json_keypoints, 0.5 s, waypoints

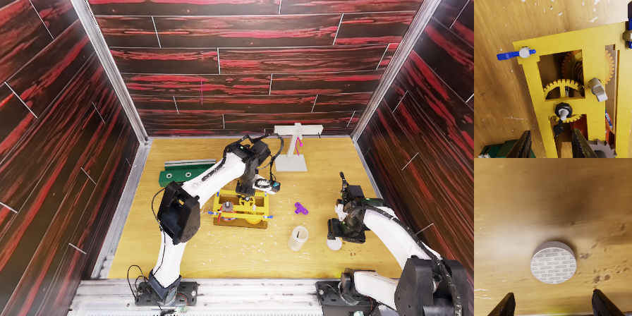R 166 -307 63, 0 0 -100, -13 -99 0, 68. L 320 21 140, 10 -10 -99, -96 24 -12, 33. Camera -124 62 885, 63 0 -77, 0 -100 -1
{"right": {"points": [165.9, -307.9, 183.0, 172.3, -264.0, 63.2, 160.5, -350.9, 62.8]}, "left": {"points": [308.5, 33.5, 259.1, 294.9, 27.7, 137.2, 345.6, 15.0, 143.5]}}

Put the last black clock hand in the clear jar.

{"right": {"points": [166.0, -308.0, 182.9, 172.2, -264.0, 63.1, 160.4, -351.0, 62.7]}, "left": {"points": [313.9, 27.2, 242.0, 288.4, 35.7, 122.0, 339.2, 18.8, 122.0]}}
